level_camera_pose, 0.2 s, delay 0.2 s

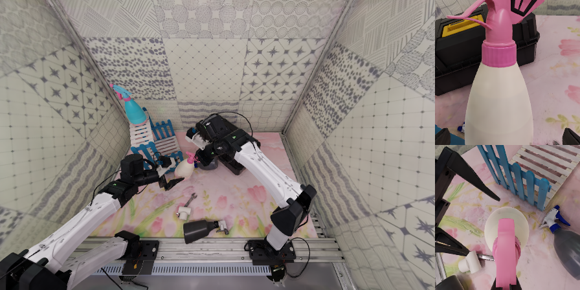R -87 512 351, -67 72 17, 45 21 87, 5. L -180 580 329, 79 39 48, 44 21 -88, 93. Camera 802, 0 77 64, 100 0 0
R478628338433572517545521587005 L455645332579539548544521412093

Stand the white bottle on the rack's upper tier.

R478628338433572517545521587000 L464649340578537551545524414094
